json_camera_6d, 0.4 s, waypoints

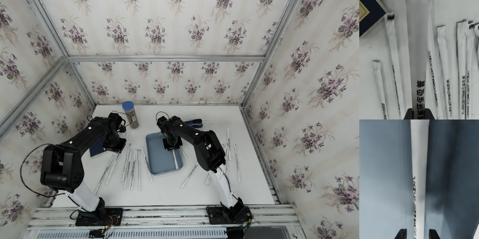R -38 181 931, 1 66 75, 97 -18 16, 19. L -332 175 859, -2 65 76, 99 12 -8, 8. Camera 861, 1 -65 -76
{"right": {"position": [-0.038, 0.181, 0.931], "rotation": [-0.241, -0.728, 0.641, 0.971, -0.184, 0.155], "gripper": 0.019}, "left": {"position": [-0.332, 0.175, 0.859], "rotation": [0.142, -0.752, 0.643, 0.990, 0.118, -0.081], "gripper": 0.008}}

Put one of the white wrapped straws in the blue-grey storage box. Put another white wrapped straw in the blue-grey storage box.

{"right": {"position": [-0.038, 0.148, 0.892], "rotation": [-0.232, -0.735, 0.637, 0.973, -0.176, 0.151], "gripper": 0.019}, "left": {"position": [-0.332, 0.175, 0.859], "rotation": [0.142, -0.751, 0.645, 0.990, 0.118, -0.081], "gripper": 0.007}}
